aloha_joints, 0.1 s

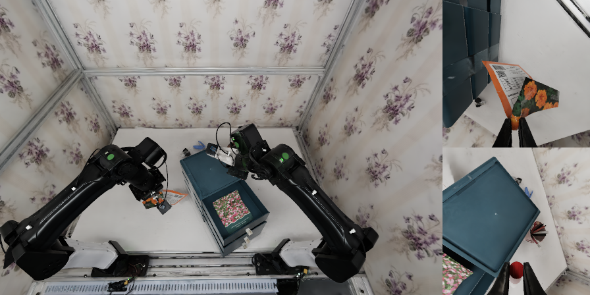R joints 39 76 93 -66 6 -39, 256 -108 330, 58 35 -73, 81 -33 48, 13. L joints -40 78 88 -87 1 102, 190 143 247, 18 -14 -97, -61 76 -23, 6. Camera -140 -69 866, 65 -1 -76, -1 -100 0
[-0.692, 1.358, 1.544, -1.521, 0.009, 1.777, 0.07, 0.689, 1.318, 1.630, -1.160, 0.113, -0.673, 0.15]

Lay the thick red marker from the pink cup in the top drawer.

[-0.692, 1.358, 1.544, -1.521, 0.009, 1.777, 0.00, 0.805, 1.270, 1.607, -1.260, 0.167, -0.734, 0.09]
